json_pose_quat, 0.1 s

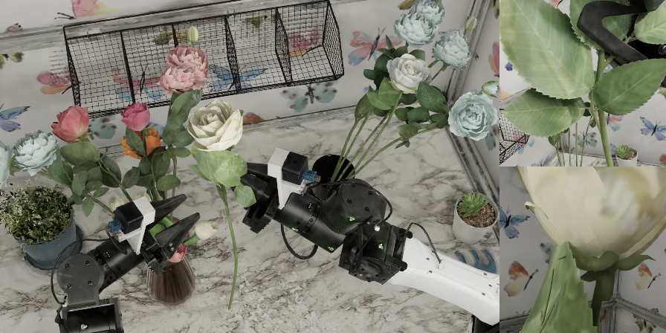R 226 79 603, 54 76 36, 80 -59 6, 5. L 220 146 520, 38 -91 18, -90 -40 -15, 34. Camera -377 176 1460, 57 -12 -81, -21 -98 0
{"right": {"position": [0.226, 0.079, 0.603], "rotation": [0.357, -0.492, -0.275, -0.744], "gripper": 0.005}, "left": {"position": [0.220, 0.146, 0.520], "rotation": [0.378, 0.503, -0.394, 0.671], "gripper": 0.034}}

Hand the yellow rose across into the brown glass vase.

{"right": {"position": [0.223, 0.079, 0.601], "rotation": [0.354, -0.493, -0.281, -0.743], "gripper": 0.003}, "left": {"position": [0.220, 0.146, 0.519], "gripper": 0.033}}
